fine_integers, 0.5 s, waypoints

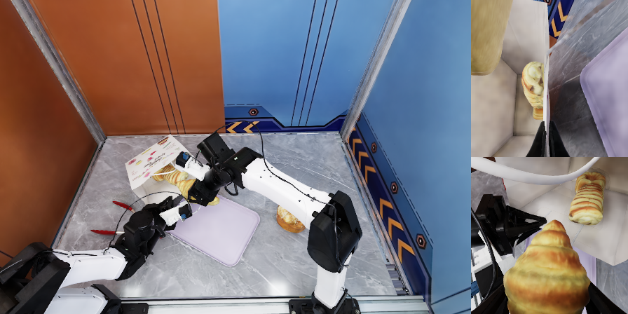R 298 59 215, 20 59 -78, 92 -39 -7, 73. L 317 163 130, 95 -22 -23, -30 -39 -87, 2. Camera -141 -59 863, 66 0 -75, -2 -100 -1
29765,5925,21456,-22109,-14247,-7150,7272,31668,16278,12977,-16699,13091,-15147,185

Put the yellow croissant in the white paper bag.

30328,6673,24877,-22168,-12922,-8861,7156,31683,16268,12967,-16632,13042,-15017,0
